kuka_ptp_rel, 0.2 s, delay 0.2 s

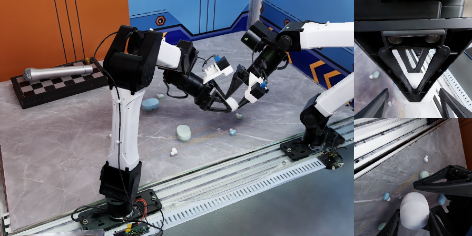R joints 34 58 42 -47 -30 -108, 147 -103 136, 6 65 -76, 49 64 59, 41. L joints -48 106 70 -32 58 46, 155 -78 123, -49 -72 -49, -87 41 27, 76. Camera -623 446 790, 71 -34 -61, -42 -91 0

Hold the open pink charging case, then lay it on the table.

R: GRIP(36.1)
L: PTP_REL {A1 -0.19, A2 0.01, A3 0.24, A4 -0.15, A5 -0.33, A6 -0.08}
L: GRIP(75.7)
